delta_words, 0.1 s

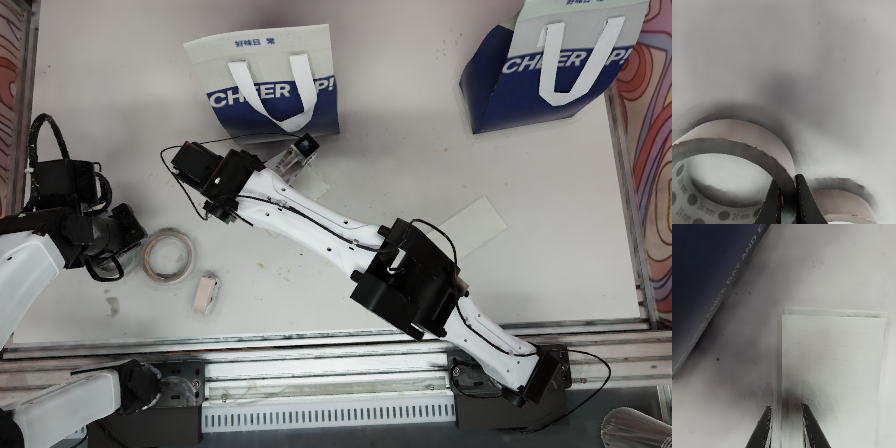R -112 746 198, 12 94 33, 69 16 -71, 21. L -368 750 106, -7 99 12, 84 -1 54, 11. Camera 773, -1 99 17, 100 1 0

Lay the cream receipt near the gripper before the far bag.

R right 24 up 58 near 5 tipaway 7 cw 1 tipleft 1 open 2 L right 3 up 34 near 5 tipnear 1 cw 3 close 11
